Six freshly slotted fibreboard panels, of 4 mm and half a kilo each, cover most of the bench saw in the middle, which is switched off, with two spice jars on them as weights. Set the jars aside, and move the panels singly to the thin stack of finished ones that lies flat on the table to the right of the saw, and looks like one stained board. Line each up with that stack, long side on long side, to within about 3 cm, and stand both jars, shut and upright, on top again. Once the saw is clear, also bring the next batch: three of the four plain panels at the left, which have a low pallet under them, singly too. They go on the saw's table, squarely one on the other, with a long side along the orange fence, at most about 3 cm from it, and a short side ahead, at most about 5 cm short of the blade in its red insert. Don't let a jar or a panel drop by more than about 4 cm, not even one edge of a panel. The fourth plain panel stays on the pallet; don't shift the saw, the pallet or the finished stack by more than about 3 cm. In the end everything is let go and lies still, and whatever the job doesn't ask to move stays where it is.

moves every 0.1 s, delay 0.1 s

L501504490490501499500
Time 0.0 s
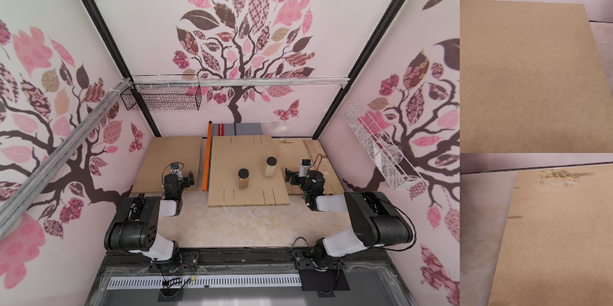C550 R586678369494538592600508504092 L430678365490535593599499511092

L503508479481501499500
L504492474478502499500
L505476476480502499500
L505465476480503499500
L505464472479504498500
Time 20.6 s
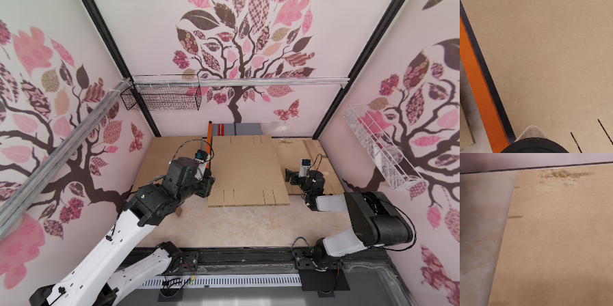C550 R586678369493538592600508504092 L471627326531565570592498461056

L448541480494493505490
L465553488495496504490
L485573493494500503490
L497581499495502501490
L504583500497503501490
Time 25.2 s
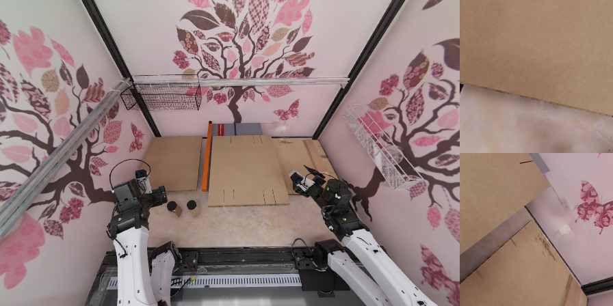C550 R573645342477527593552422535072 L413651325481569570596499528075

R467492474518488459492 L455460523507481504500
R468493473518491463495 L462464520506485504500
R469492473516495471494 L475473512506490503500
R471494474514500477500 L485477506506494504500
R471490474512504487500 L491481503506496503500
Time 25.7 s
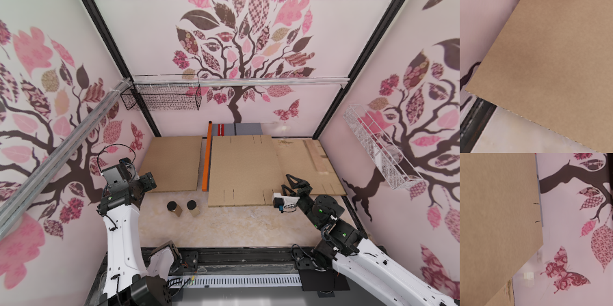C550 R554642330462518591505403522062 L400645332469569565590499544075

R471487475510507495500 L492482503505497503500
R467488472508509501500 L493482503505497503500
R461485468507510506500 L493482504505498503500
R452484463506508512500 L494486503504498503500
R446480462505507517500 L496491502503499502500
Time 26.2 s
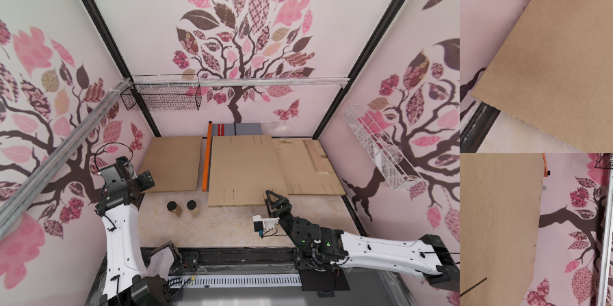C550 R532645313456517588488402512061 L399642332466567566589499546075

R460501478503508518500 L498496501
R474523493501509517500 L499498500
R493537506500510509500 L500498500
R501545508500508501500
R504523507500506502500
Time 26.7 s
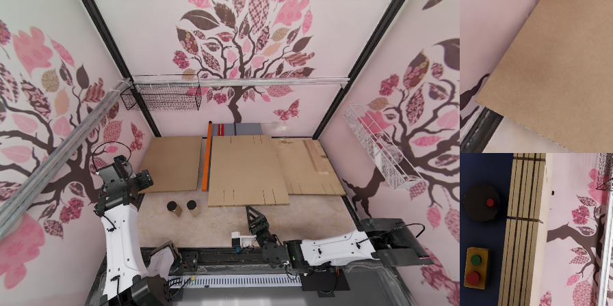C550 R516659305458513590486401508061 L398641333465565567588499547075

R504505506500505505500
R504492505500504508500
R504493504500503506500
R505495504500503504500
R505496504500503503500
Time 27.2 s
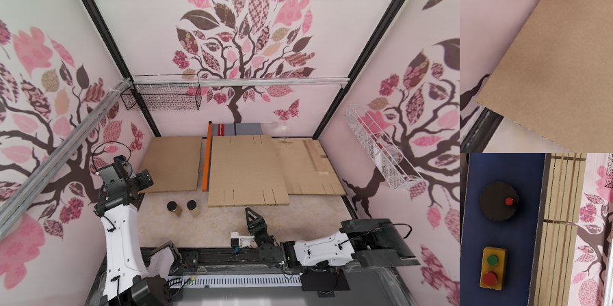C550 R515663306460513591487401509061 L398640333465565567588499547075

R505497503500503503500
R503497502
R502498501
R501498500
hold
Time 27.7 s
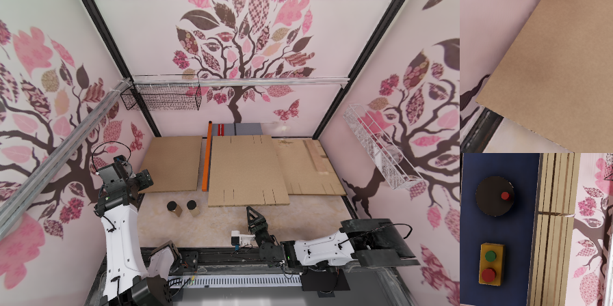C550 R517663307462512592490401509061 L398640333465565567588499547075

hold
hold
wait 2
R494499509500497500500
R489497519501494501500
R489497531501495501500
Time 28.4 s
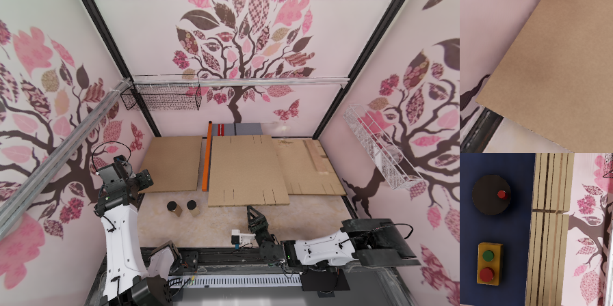C550 R517662308463512592492401509061 L398640333465565567588499547075

R489499534501495501500
R490506524501496501500
R491511515501496503500
R492522505501497501500
R497530502501499500500
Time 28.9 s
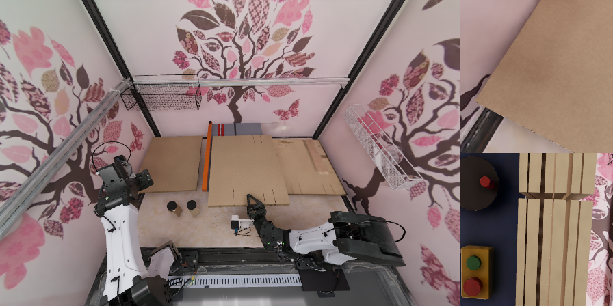C550 R517664320465511593495401509061 L398640333465565567588499547075

R500525494500500497500
R503522487499500493500
R506523480498500489500
R506523476498500488500
R505523474498499488500
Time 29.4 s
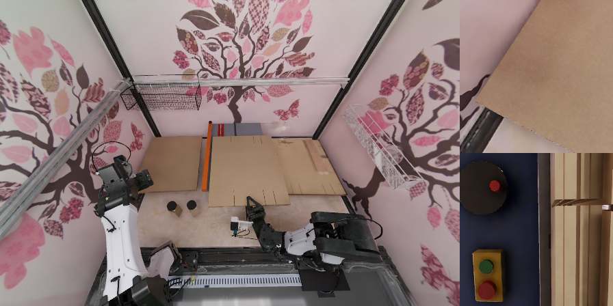C550 R517667318467507594501400508061 L398640333465565567588499547075

R504523474498498487500
R502521473499497487500
R500519472500496487500
R498509479502495489478
R495499486503494491478
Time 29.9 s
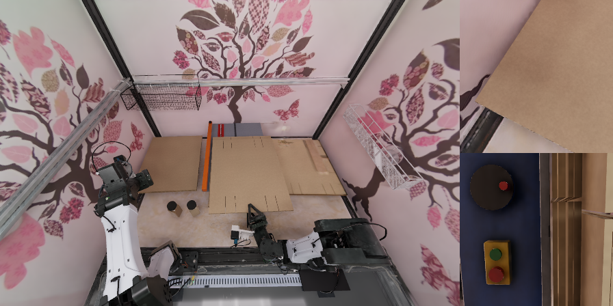C550 R518666310468507594502400508056 L398640333465565567588499547075

R495496492504494491468
R494494493505494491480
R494492494505495492470
R493491494505495493480
R493500494503495491492
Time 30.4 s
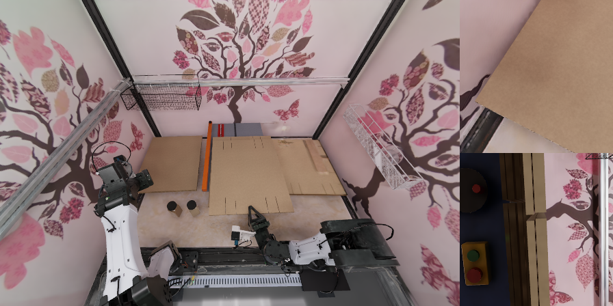C550 R518660309467502594502400503009 L398640333465565567588499547075

R494503495501495494493
R494496495502496493493
R494489495502497492493
R493480495503497495493
R491473494503497498493
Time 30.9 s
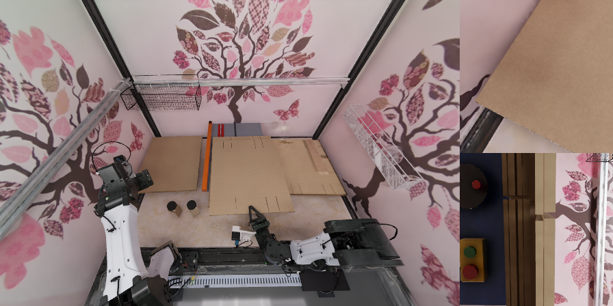C550 R519658309467502594500400502008 L398640333465565567588499547075

R489478494503497498493
R488480494503497498493
R488482495503497499493
R489482495503497499493
R489482495503497499493
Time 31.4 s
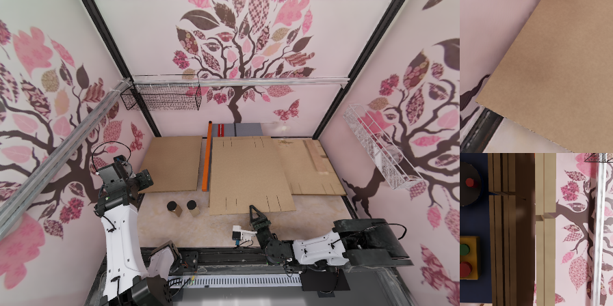C550 R519657309467503594498400502008 L398640333465565567588499547075

R489482495503497499493
R489483495503497500493
R491485496502497501493
R494487498501497503493
R497489499501499504493
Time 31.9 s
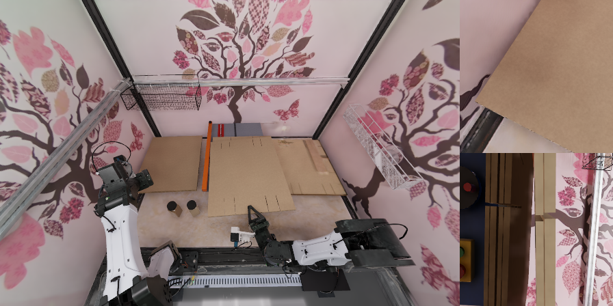C550 R517655308466503594493400500008 L398640333465565567588499547075

R498492500500499505493
R498494500500499505493
R498495500500499505493
R498495500500499505493
R498497500500499504493
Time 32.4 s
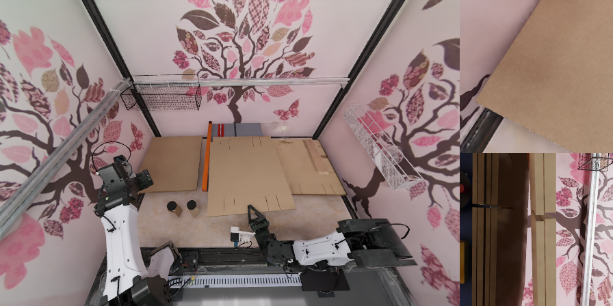C550 R517654308465501594494400499009 L398640333465565567588499547075

R498498500
R498499500
R498499500
R498500500
hold
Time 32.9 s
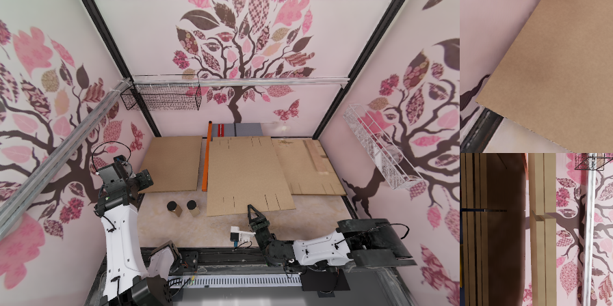C550 R516653308464500593498400499009 L398640333465565567588499547075

R501502501
R504501502499503499492
R505500502499503500492
R505500502499503500492
R505500502500503499492
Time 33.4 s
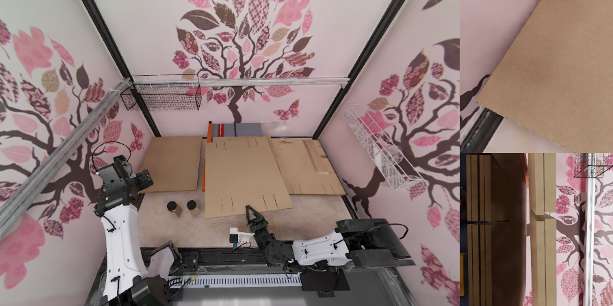C550 R515653307461500592498400500009 L398640333465565567588499547075

R505500502500503499492
R505500502500503499492
R504500501
R503500501
hold
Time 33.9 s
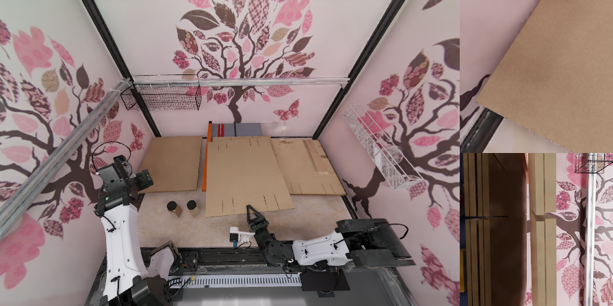C550 R516653308464501593498400500009 L398640333465565567588499547075

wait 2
R498501499
R498501499
R499501500500500500492
R500501500501502501492
R500504500500503500492
R499507500500503500492
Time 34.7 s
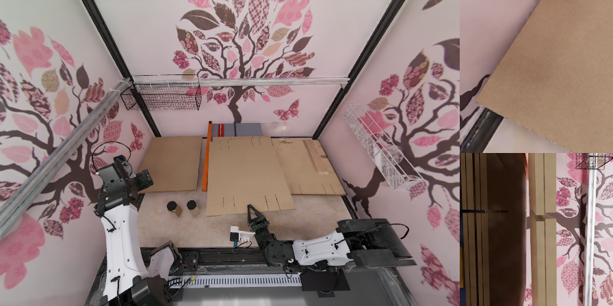C550 R517653308466500594498400500009 L398640333465565567588499547075

R500516500499503499492
R501524500499502497492
R502530499498501496492
R505537499498501492492
R508549499497501485492
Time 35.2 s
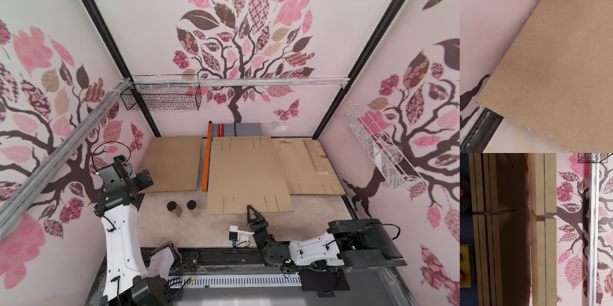C550 R516655308468500595501400501009 L398640333465565567588499547075

R511559499497501479493
R516560499494500478514
R521558498491499476511
R524555498488499476523
R527553497486499477514
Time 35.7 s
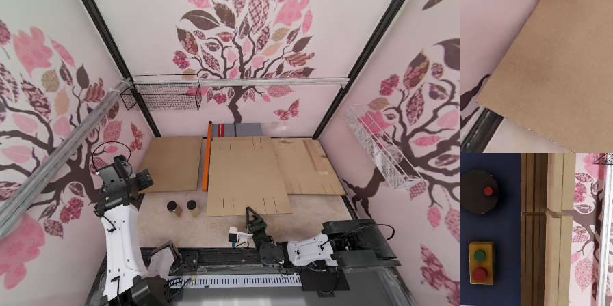C550 R516662308468506595497400505022 L398640333465565567588499547075

R527553496483500478514
R528553496481501478507
R526547494477501482508
R525543493474501484500
R523539489468501486508
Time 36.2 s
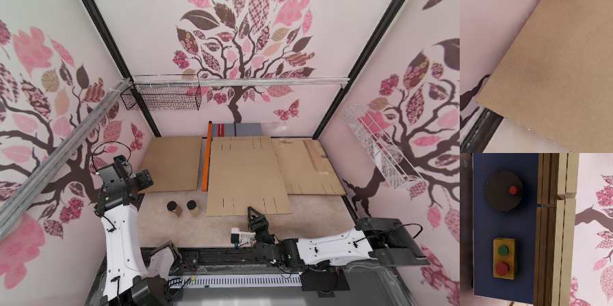C550 R517662306465523591495403523041 L398640333465565567588499547075

R522537487462502487506
R515526492463501491510
R509516497466502495507
R514525497475502491500
R515529495483503490500
